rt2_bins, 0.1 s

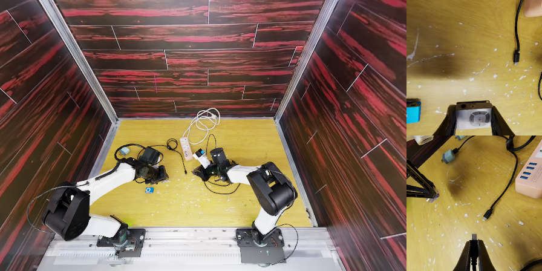R 288 -15 77, 21 80 -56, 76 -49 -42, 10. L 255 147 73, 22 -29 -93, 17 -93 33, 40. Camera -128 -64 891, 63 1 -78, 0 -100 -1

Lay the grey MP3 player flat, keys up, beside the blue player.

0 129 125 125 120 116 132 255 124 129 124 140 132 123 167
